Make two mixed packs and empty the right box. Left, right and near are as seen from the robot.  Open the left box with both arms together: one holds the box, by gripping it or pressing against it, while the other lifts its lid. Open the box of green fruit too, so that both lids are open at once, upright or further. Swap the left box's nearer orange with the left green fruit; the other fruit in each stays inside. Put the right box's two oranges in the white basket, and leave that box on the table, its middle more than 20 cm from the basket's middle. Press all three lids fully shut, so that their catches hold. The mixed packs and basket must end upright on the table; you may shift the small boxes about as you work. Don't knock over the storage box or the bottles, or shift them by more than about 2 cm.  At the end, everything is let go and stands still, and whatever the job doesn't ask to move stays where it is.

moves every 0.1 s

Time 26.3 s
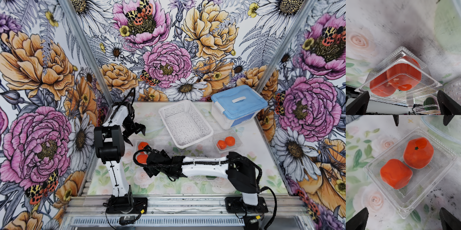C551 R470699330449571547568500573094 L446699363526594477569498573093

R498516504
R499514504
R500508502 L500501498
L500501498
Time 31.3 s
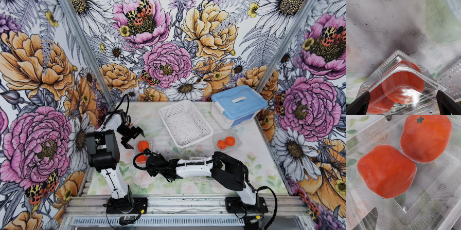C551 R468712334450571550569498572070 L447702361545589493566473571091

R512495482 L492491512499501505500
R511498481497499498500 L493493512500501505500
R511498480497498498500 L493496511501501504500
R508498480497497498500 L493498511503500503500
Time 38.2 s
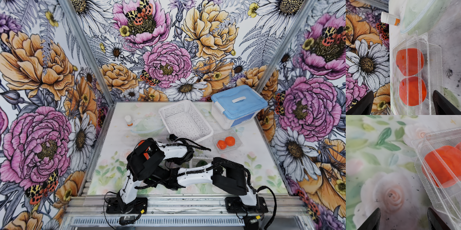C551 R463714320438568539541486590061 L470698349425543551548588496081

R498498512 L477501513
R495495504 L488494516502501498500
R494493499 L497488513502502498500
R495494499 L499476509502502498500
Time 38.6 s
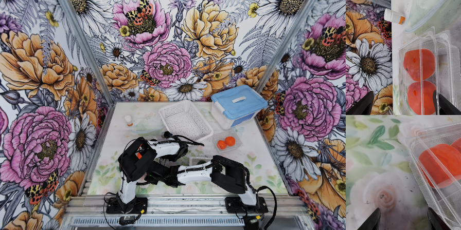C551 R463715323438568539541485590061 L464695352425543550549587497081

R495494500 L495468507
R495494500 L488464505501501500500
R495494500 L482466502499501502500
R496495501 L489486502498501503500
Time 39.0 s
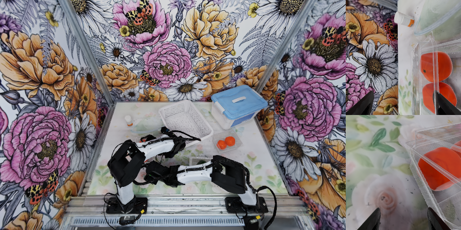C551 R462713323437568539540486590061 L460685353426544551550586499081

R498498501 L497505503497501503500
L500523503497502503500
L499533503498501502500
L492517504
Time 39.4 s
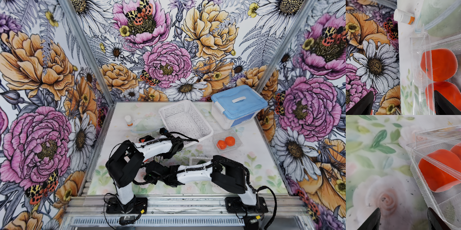C551 R462713323437567538540486591061 L458688352425543550547588495081

R500500502 L488494507501500499500
L486478507503501497500
L479470506504501497500
L473471505502502499500
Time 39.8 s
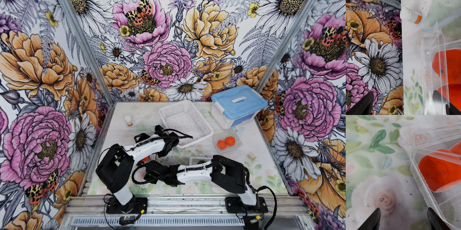C551 R462713323437567539540486591061 L451681353426544550550587498081

L473478506
L472485506
R500499501 L475491508500503501500
L477494508
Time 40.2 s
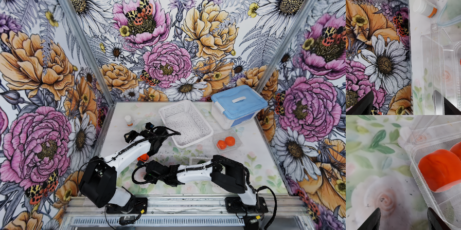C551 R462713323437567539540486591061 L439676352425544549549587497081

L486495511501503500500
L491498512502503500500
L493501512502503499500
L493502510502503498500
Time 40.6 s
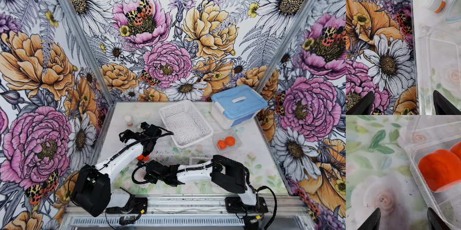C551 R462713323437567539540486591061 L433675353424543549547588495081

L495500510503502498500
L499500511503503497500
L500503511503502496500
R500500501 L499505510503502496500
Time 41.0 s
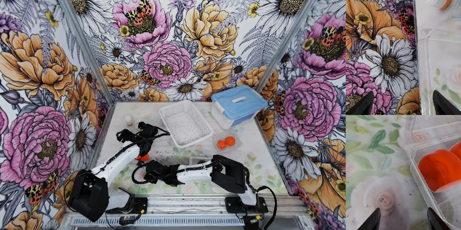C551 R462713323437567539540486591061 L430674353423542549546589495081

L498505510503502496500
L500505510503502495500
L504503511504503495500
L507503511504503495500
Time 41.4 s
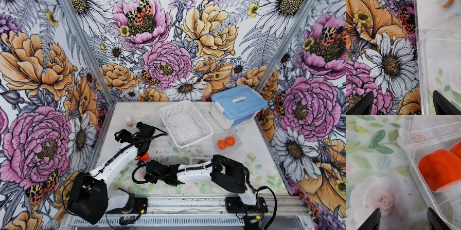C551 R462713324437567539540486590061 L428674353423542548545589495081

L507503510504502495500
L507503510503502495500
L507503509503502495500
L506503508503502495500
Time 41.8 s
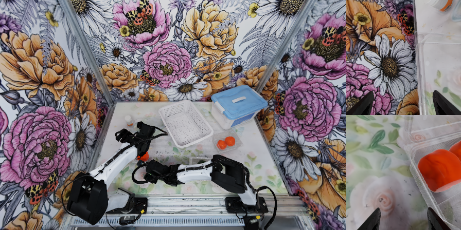C551 R462713324437567539540486591061 L429675354425543550547588495080

L505502507502501497500
L503502504
L501502502
hold
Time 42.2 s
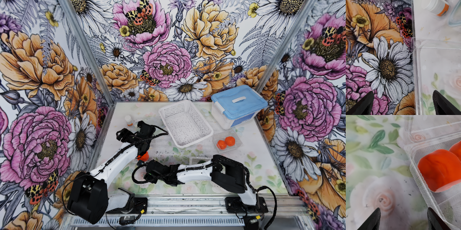C551 R462713324437567539540486591061 L430675355426544551549587496080

hold
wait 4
R501498493 L513492501
R503496487 L526485503
R503495486 L528482504499500501500
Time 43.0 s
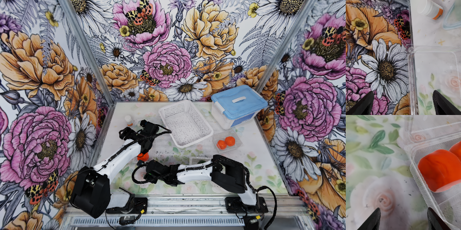C551 R462713324437567539540486591061 L433675357427545551550587494080

R513488487495506497500 L514477494501506499500
R522481487491512493500 L499475484500513498500
R531475492487518491500 L497475485501518494500
R534468498486521491500 L504478494501522490500
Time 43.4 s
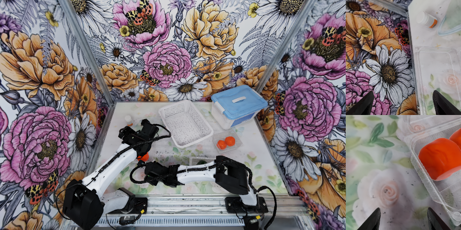C551 R465710321444574538547491588061 L437666354436547561554584492080

R539470504484523492504 L513490505499522486500
R544477507483524492500 L520500509498522484500
R547484511482525493507 L525505510499521482500
R548485515482526494505 L528506508500519479500
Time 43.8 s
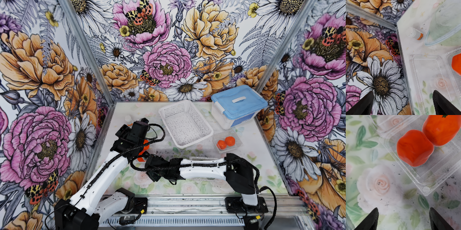C551 R473704324455581537565501576068 L440665355456556570564574481080

R546483514482526497507 L531506506501517478505
R544480512481525499500 L534507504501515477505
R546483508481524500506 L536509499501512478505
R548487506480524500500 L537510494500510478500
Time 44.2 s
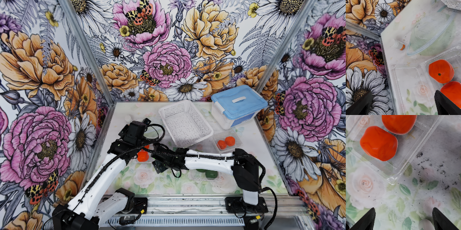C551 R483701330464587534580510559075 L447667356474563573574562472086

R548489504480523500506 L539510489500508479500
R549491501480523500500 L541510485499507480500
R552494498480522500507 L542510479498505482500
R554495495479522499505 L541511476497504484500
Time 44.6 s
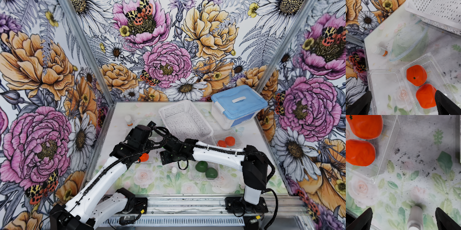C551 R495696335467591526591524534084 L460671351493568573581546465086

R542496491484516499500 L528509481497502488500
R539496489485515498500 L525512480495500491505
R540497487485514498500 L527514479494500493505
R540498487486513498500 L528514479494501494500
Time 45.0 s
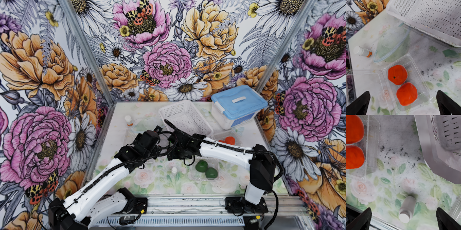C551 R504695336468593519594529516085 L471674345503571570583537459091

R545496490486515498508 L528510478495500495500
R546495488486516497508 L528505478497499494500
R544496486486514497500 L528501479498499494500
R546496485486515496500 L529499479499498493500
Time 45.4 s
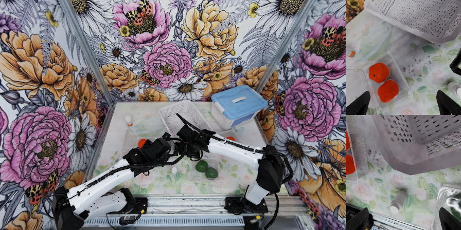C551 R514692337469594515595531499092 L481678337509575565583531453091

R548497483486515496500 L529498480499498493500
R548497483486515495500 L531499479499499493500
R549497482486515495500 L532500480498499493500
R548498481485515494500 L533500480499500493500
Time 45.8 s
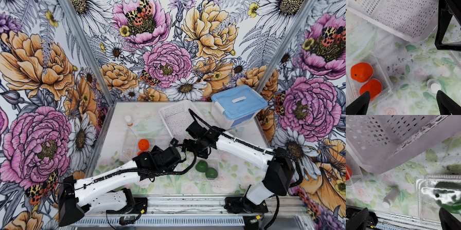C551 R525690337472595511593530481092 L492680330515577562583525449091

R549500480484515494500 L536499480499501492500
R549500479484516493500 L537500480499501492500
R550499478484516493500 L539500482499501491500
R549499477485516493500 L539500483500502490500
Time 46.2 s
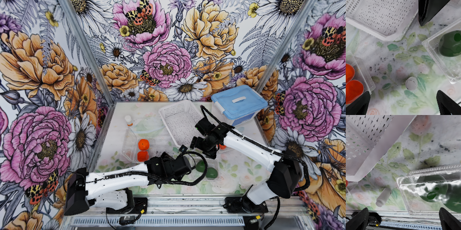C551 R536689338475597505589525463092 L503684322521579558581519444091

R549499476484516493500 L538504483500503490500
R549501475483516492500 L538507483500504490500
R544501475483515493500 L535509484500504491500
R544504474482516492500 L536513484500504491500
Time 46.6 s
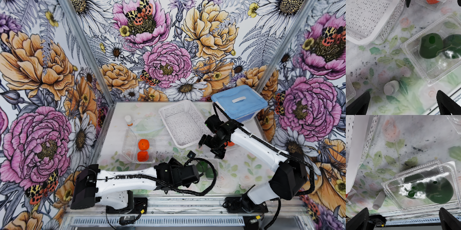C551 R548688338478598500582519446092 L514687316529578556579513440091

R543505473482517493500 L536516483500505490500
R537505473483515493500 L530515486500504491500
R532508473482514494500 L526515487500504491500
R526509473482513494500 L524513489500504491500
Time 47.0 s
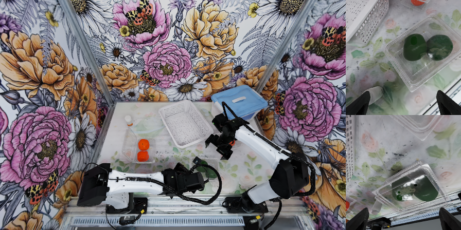C551 R557689337480598494573511433092 L522693312536576554577508437091

R524512473482513494500 L522514489501504492500
R519512474483510495500 L517511491501503493500
R513513475487506496500 L512509494500502494500
R508513477490503497500 L508507497500501495500
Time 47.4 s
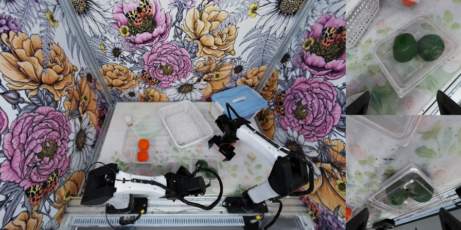C551 R560692336481597489567505426092 L526697310541574553576505435091

R505514478492502497500 L506508498500501496500
R503512482493501497500 L504509498
R502512484494501498500 L503509498
R502512484494501498500 L503509498500501498500
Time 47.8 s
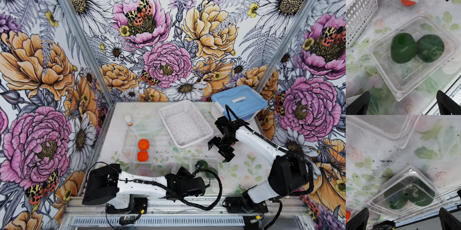C551 R560695336480597488566504425092 L527699310543573553576503435091

R503513483494501498500 L503509498
R503511483494501497500 L502508497
R503508482494500497500 L502505497
R504505482493500497500 L501503498
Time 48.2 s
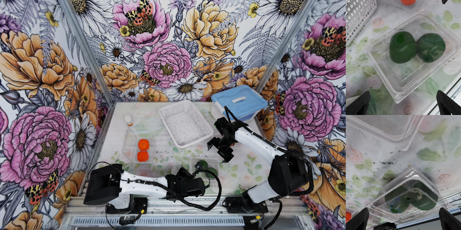C551 R560697336480597490566506425092 L528701310544572554576502435091

R505505481493500497500 L501502498
R506505480492500497500 L500503498
R506504480492500497500 L500503498
R505503482493500497500 L500502498
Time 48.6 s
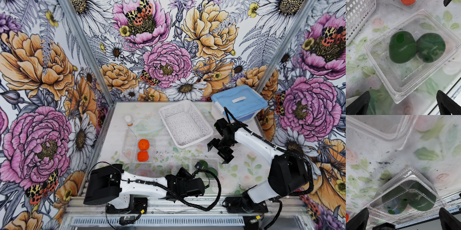C551 R560698334481597487566503425092 L528701310544572553576502435091

R504501486495500498500 L501501498
R503500491497500498500
R502499495
R501498498
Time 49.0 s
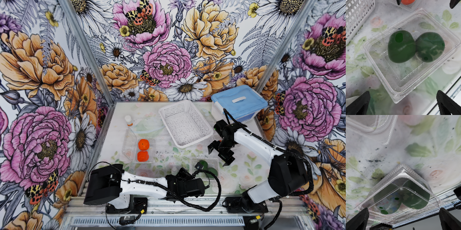C551 R561699331482597483566498425092 L528701310544572553575502434091

hold
R500498501
R500498501
R500499501
hold
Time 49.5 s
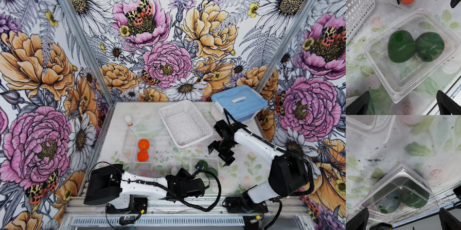C551 R561698331482597483566499425092 L528701310544572553575502434091

hold
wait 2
R498508501 L500514502500500499500
R497517502 L501529504
R497521503 L501537506500499499500
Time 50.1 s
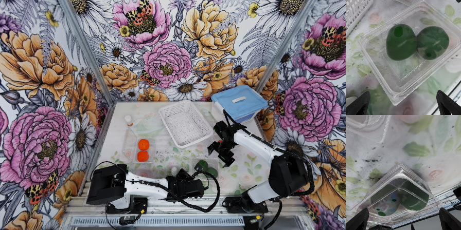C551 R561700330483597482566498425092 L527708309543573553575503434091

R495520504 L505529505
R493518504 L509516507501499495500
R491512502502500502500 L517499511501499493500
R490506501503500502500 L521491514501499493500
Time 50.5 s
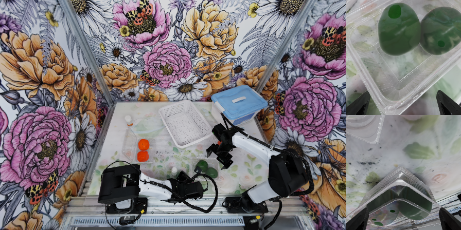C551 R560705329483597483566499425092 L528715310543573553575503434091

R489507500501500502500 L518490515501499496500
R489509499 L517490513501500497500
R488507500500501503500 L516490508500501496492
R487505502500501505500 L516491505500502494492
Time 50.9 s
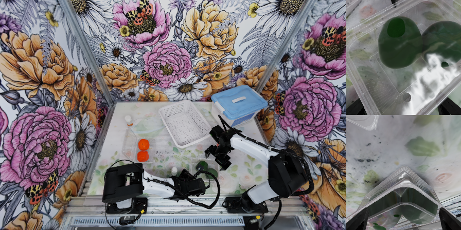C551 R558706328483597484567499426093 L531715313544573553576502435086

R488502504500501505494 L515490503500502494482
R488502504500501505494 L516489502500502493486
R487502503500501506500 L517487503500501492491
R486502502499501507500 L519485504500501491500
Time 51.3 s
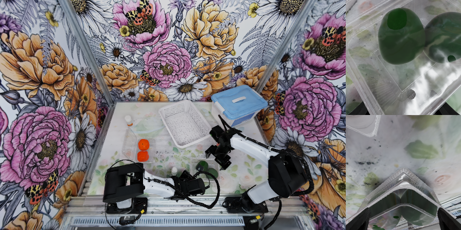C551 R558706329484598484567499425089 L530716313542574552575504434072

R486501502499500507500 L519485504500501491500
R486501502499500507500 L519485504500501491500
R487501501497501505500 L519484504500500491500
R487501501496501504500 L519484504501500491500
R486500501493501502500 L519484504501500491494
R486499501490500499500 L519484504501500491494
